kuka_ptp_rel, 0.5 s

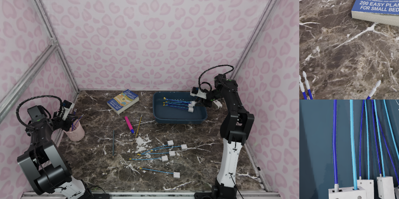R joints -9 133 130 -75 -33 -84, 506 -287 143, 25 52 -82, 96 -24 14, 25. L joints 36 88 63 -30 46 53, 374 425 171, 74 -36 -57, -48 -87 -9, 18. Camera -133 39 890, 66 -3 -75, -2 -100 3

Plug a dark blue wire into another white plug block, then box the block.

R: PTP_REL {A1 2.93, A2 10.25, A3 2.80, A4 1.88, A5 9.95, A6 3.13}
R: GRIP(11.9)
L: PTP_REL {A1 -0.65, A2 3.16, A3 -0.31, A4 4.25, A5 -0.93, A6 -3.37}
L: GRIP(19.5)
